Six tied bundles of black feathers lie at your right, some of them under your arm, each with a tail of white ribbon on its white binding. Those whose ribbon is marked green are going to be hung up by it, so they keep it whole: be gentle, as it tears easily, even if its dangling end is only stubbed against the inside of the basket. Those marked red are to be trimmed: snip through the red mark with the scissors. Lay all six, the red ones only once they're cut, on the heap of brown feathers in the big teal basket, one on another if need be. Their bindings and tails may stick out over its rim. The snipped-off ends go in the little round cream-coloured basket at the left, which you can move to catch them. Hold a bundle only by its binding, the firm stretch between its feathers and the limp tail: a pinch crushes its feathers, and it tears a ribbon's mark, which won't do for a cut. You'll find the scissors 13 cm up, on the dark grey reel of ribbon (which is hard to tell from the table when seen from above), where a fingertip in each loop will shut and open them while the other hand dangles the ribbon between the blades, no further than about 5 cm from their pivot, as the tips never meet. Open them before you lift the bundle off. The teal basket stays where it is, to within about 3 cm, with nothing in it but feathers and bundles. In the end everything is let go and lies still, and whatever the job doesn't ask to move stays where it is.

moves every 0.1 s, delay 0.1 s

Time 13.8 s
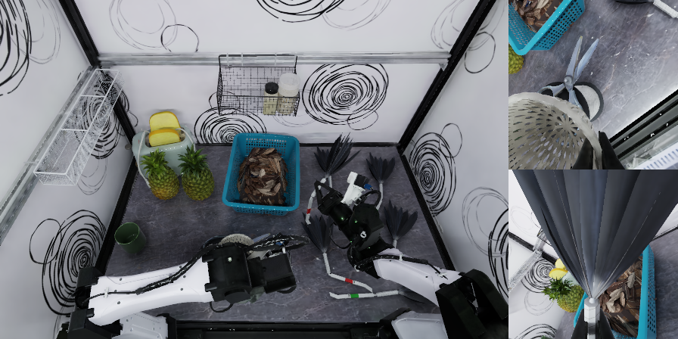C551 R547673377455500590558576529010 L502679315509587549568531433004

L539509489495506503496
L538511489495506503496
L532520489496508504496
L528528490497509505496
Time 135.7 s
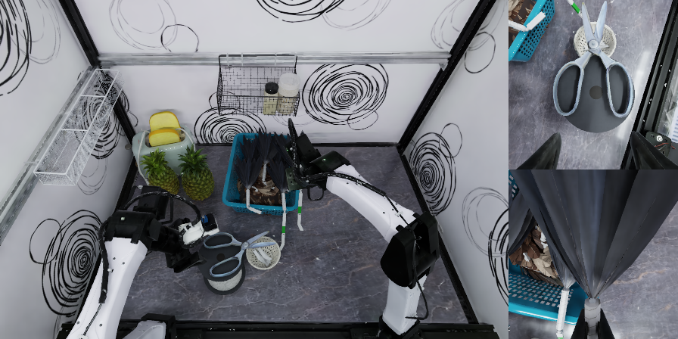C551 R532687389493584553599498517010 L466682329550585517533499405066

R469487506508500504491
R474488506508502504491
R478489507507503504491
R478490507507503504491
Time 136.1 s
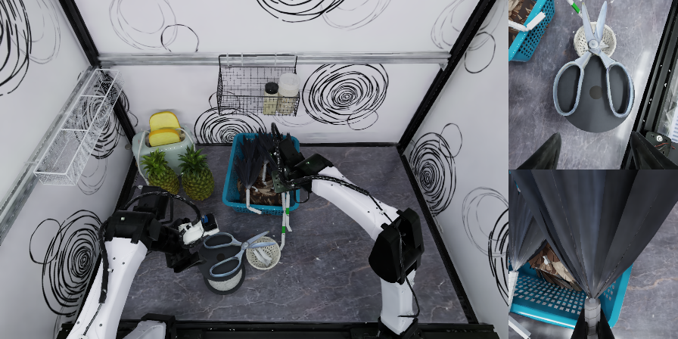C551 R525688389492583555598497519010 L466682329550585517533499405066

R479491506506502504491
R482490505506502504491
R486487505506502504491
R488486505506503505491
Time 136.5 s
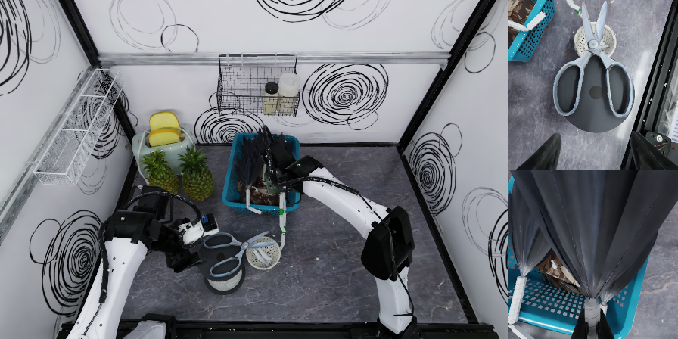C551 R520691390492583555598497520010 L466682329550585517533499405066

R488487505506503504491
R486489505506502504491
R485490504505502504491
R486490504505502504491
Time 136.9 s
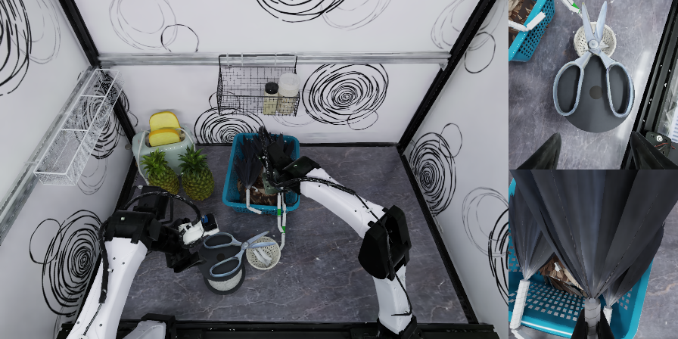C551 R519692391492583555598497519010 L466682329550585517533499405066

R489487504505502504491
R492485504506502504491
R493485503506502504491
R493484503506502504491
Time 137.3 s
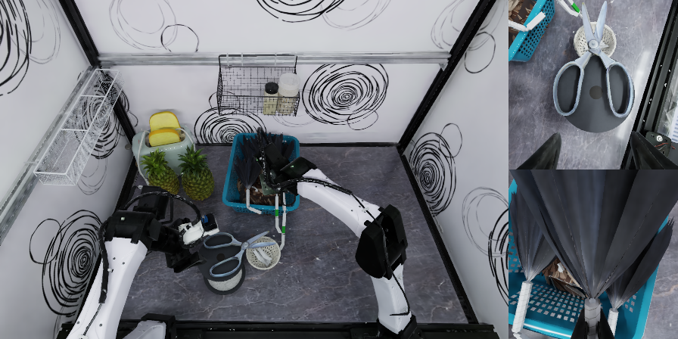C551 R517693391492583556598497519010 L466682329550585517533499405066

R493485503505502504491
R494485502505502504491
R494486502504501504491
R496487502504501503491
